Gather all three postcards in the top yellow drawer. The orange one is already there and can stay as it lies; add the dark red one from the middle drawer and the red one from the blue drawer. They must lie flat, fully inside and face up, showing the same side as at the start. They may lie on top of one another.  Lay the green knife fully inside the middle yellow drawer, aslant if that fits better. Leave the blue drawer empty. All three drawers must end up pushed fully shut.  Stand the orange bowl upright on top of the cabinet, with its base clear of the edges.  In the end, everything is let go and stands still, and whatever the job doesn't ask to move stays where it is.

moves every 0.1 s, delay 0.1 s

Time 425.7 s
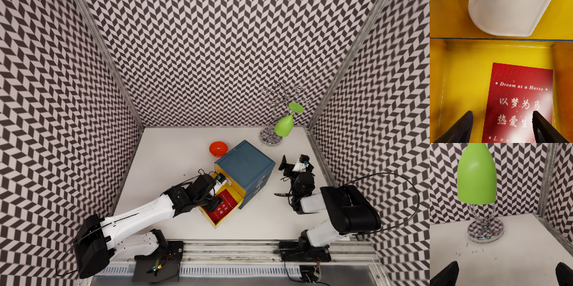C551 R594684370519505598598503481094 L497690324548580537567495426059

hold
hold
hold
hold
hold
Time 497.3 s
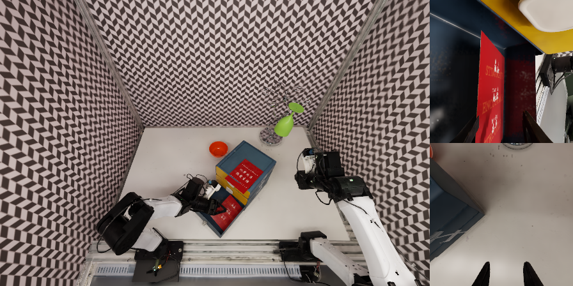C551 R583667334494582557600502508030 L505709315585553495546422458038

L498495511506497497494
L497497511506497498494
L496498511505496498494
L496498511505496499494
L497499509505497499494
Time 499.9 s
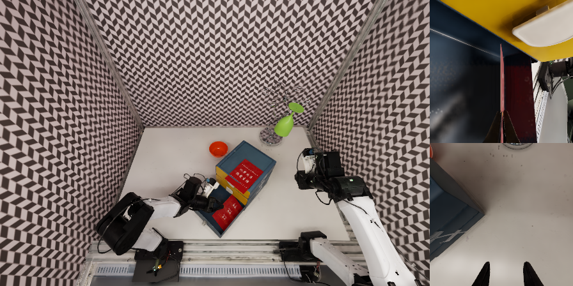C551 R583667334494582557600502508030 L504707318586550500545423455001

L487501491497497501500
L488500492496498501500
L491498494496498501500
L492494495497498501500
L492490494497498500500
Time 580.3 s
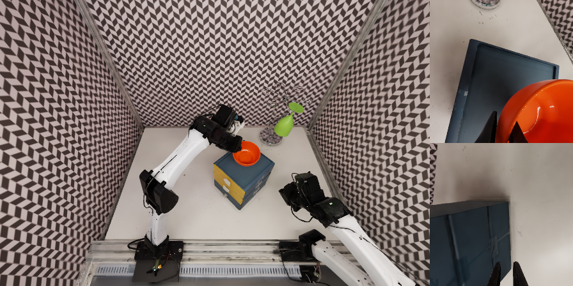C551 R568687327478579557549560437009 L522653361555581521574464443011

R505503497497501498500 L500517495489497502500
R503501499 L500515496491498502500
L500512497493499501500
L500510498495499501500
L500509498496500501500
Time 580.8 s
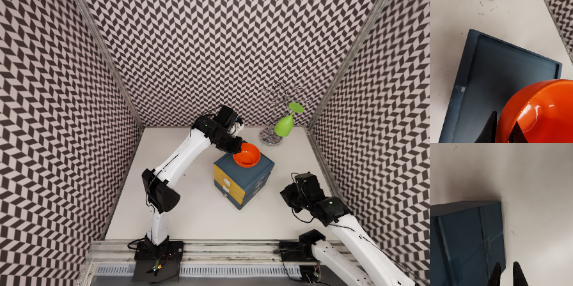C551 R569688326480581555550557435009 L522655361554582518576462447011

L500509499496500501500
L500509499496500501500
L500509499496500501500
L500507499497500501500
L500504499
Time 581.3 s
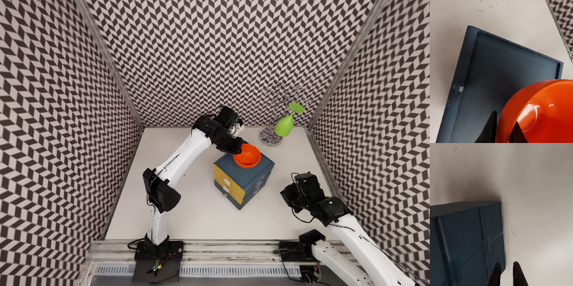C551 R569688326480581555550557435009 L522656360553583516576461448011

L499501500
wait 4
L500503500
L500506500
L500506500
L500506501
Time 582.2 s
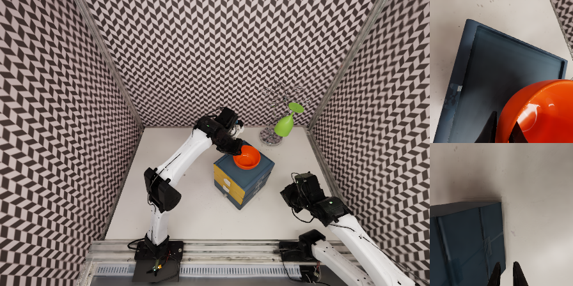C551 R569688326480581555550557435009 L522659359552584513577461449011

L501503501
L501501501502500498500
L499502500
L498504500
L497504499
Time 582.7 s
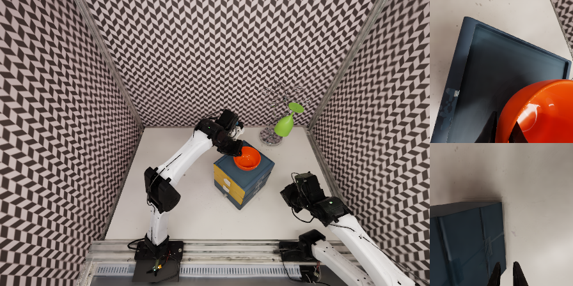C551 R569688326480581555550557435009 L523660360554583514576460448011

L497504499
L497504499500499501529
L496504499500499501529
L496503499501499501519
L497500500
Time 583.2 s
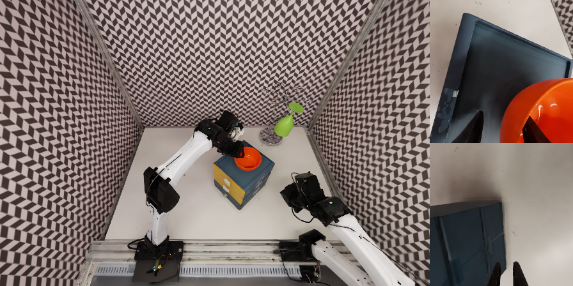C551 R569688326480581555550557435009 L523663359554583513576459449039

L498496501
L498492501503499500500
L498493501
L498494501
L499496501
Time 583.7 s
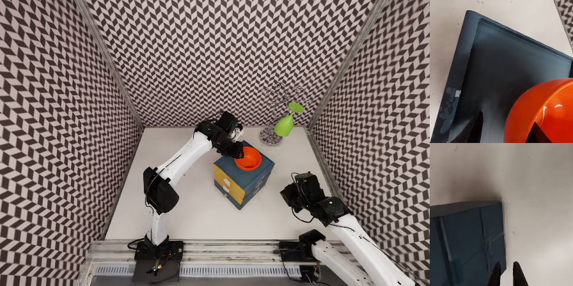C551 R569688326480581555550557435009 L522662360553584515576460449039

L500497500
L500497500
L500497500
L500498500
hold
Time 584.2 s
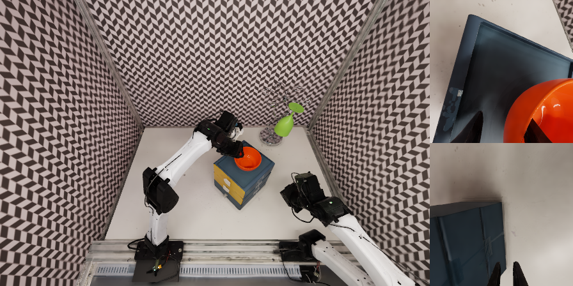C551 R569688326480581555550557435009 L522662360553583516576461449039

hold
hold
L496494498
L493488497
L491482496
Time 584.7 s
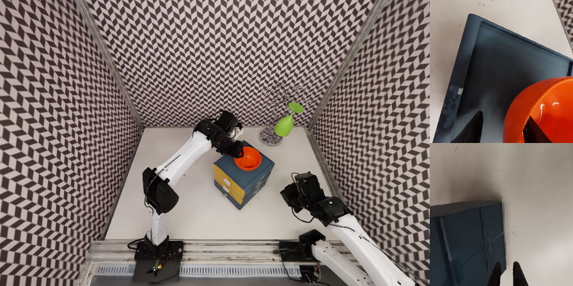C551 R569688326480581555550557435009 L522661360553583515576461449039

L489480495500501500500
L485478494504502501500
L482477495507503502500
L479478492511504503500
L477478491514504503500
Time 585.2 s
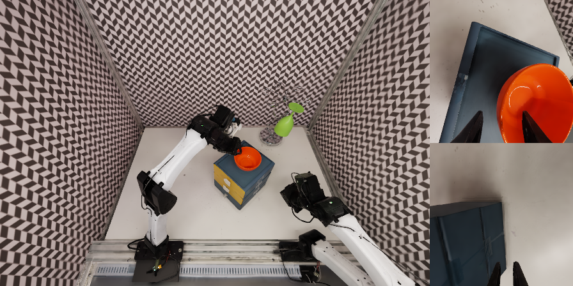C551 R569688326480581555550557435009 L517650357554582520576463446039

L473488485515504504500
L472498481515504504500
L473505478516504504500
L475505479517504503500
L484503486515503502500
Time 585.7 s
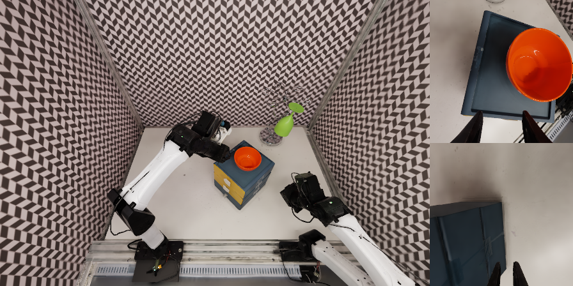C551 R569688326480581555550557435009 L503647346551580531575476439039

L485502486516504501500
L484504485516504502500
L481508482515504503500
L489503489512503502500
L492502493511503502500
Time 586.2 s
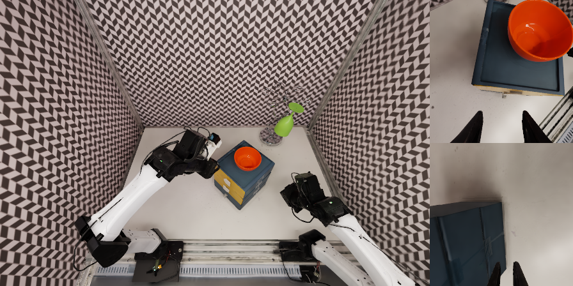C551 R569688326480581555550557435009 L493646336552574542573487433039

L494505495510502503500
L493510493508502504500
L494508494507502503500
L495505497507502502500
L498506499506502502500
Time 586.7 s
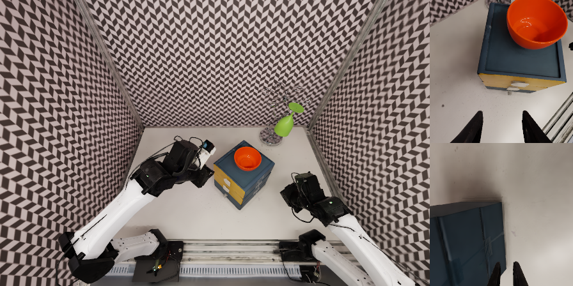C551 R569688326480581555550557435009 L489646332552571548573493432039

L499508499505502502500
L500508499504502502500
L500508499504502503500
L500507499504502502500
L502507501503502502500
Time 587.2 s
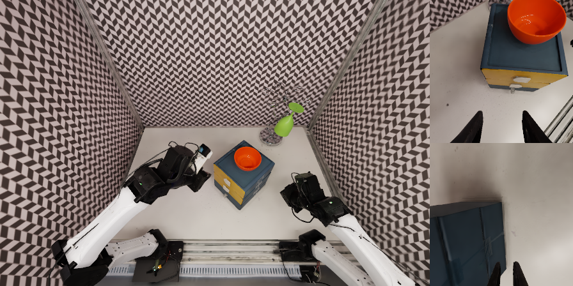C551 R569688326480581555550557435009 L487646329552568551572497431039

L503507503502502502500
L505507504502502502500
L506507504501502502500
L506508504
L506507504
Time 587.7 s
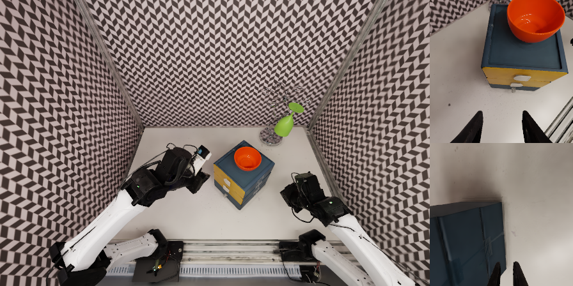C551 R569688326480581555550557435009 L486646329552568552572498430039

L505507504
L504505504
L502503502
L501501501
hold
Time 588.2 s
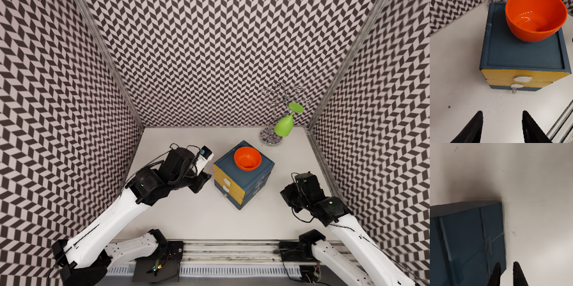C551 R569688326480581555550557435009 L487647330552568551571500429039

hold
hold
hold
hold
hold
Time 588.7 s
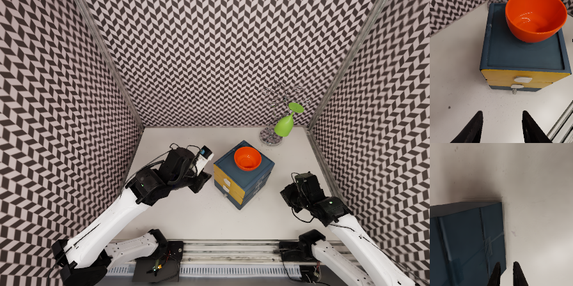C551 R569688326480581555550557435009 L487647330552568552571500429039

hold
hold
hold
hold
hold
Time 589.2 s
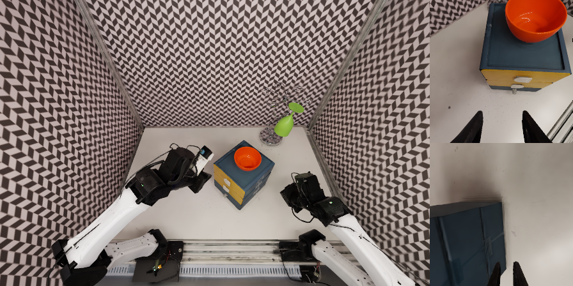C551 R569688326480581555550557435009 L487647330552568552571500429039

hold
hold
hold
hold
hold
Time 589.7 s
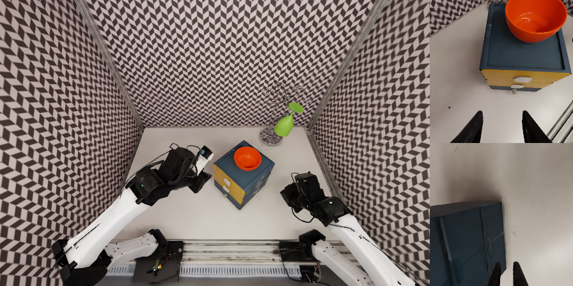C551 R569688326480581555550557435009 L487647330552568552571500429039

done
